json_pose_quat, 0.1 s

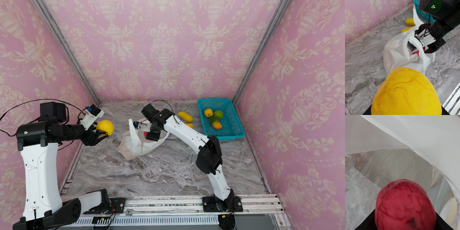R 328 72 172, 22 34 -91, 97 -15 18, 61. L 235 253 357, 52 -48 -70, -68 -74 0, 60. Camera -110 -45 880, 63 -1 -77, -1 -100 0
{"right": {"position": [0.328, 0.072, 0.172], "rotation": [0.054, -0.730, -0.651, -0.199], "gripper": 0.061}, "left": {"position": [0.235, 0.253, 0.357], "rotation": [0.141, 0.860, -0.335, 0.359], "gripper": 0.060}}

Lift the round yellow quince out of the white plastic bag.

{"right": {"position": [0.320, 0.067, 0.224], "rotation": [0.077, -0.756, -0.603, -0.244], "gripper": 0.055}, "left": {"position": [0.234, 0.246, 0.369], "rotation": [0.156, 0.840, -0.350, 0.384], "gripper": 0.055}}
